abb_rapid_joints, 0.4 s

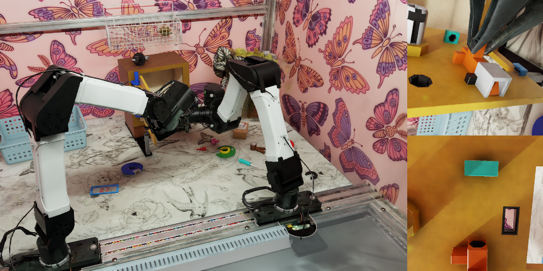R joints 16 119 50 68 -63 88, 384 -41 155, 20 98 1, 2 0 -100, 12. L joints -66 98 70 -26 -56 23, 290 -3 193, 89 4 -46, -42 -33 -84, 3. Camera -685 148 715, 82 -26 -51, -30 -95 0
T_ROB_R: MoveAbsJ [15.7,118.7,49.7,68.2,-62.9,88.0], vmax, fine, tool0;
T_ROB_R: g_MoveTo 11.6;
T_ROB_L: MoveAbsJ [-66.0,97.6,69.8,-26.5,-55.9,23.3], vmax, fine, tool0;
T_ROB_L: g_MoveTo 2.8;

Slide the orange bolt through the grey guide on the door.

T_ROB_R: MoveAbsJ [16.5,116.8,46.3,68.7,-63.9,87.7], vmax, fine, tool0;
T_ROB_R: g_MoveTo 0.0;
T_ROB_L: g_MoveTo 2.3;
